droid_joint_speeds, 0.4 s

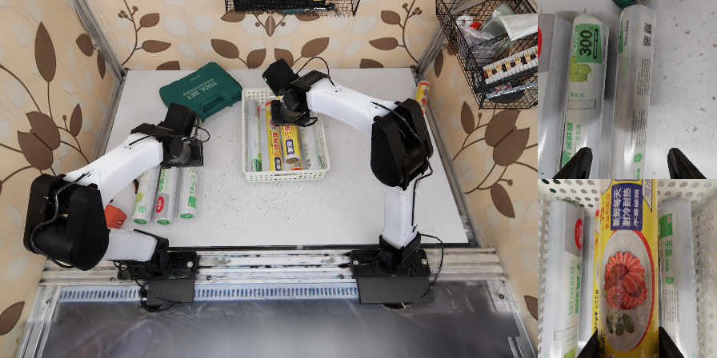R joints 38 114 95 -47 15 31, 401 -44 129, 45 5 -89, 6 -100 -2, 40. L joints -21 75 47 -41 -12 -22, 284 244 104, 42 7 -90, 9 -100 -4, 64. Camera -194 17 839, 48 -1 -88, -1 -100 0

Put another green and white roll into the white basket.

[0.02, 0.11, 0.17, -0.07, 0.01, 0.01, 0.70, -0.02, 0.01, 0.01, 0.00, 0.00, -0.01, 0.30]
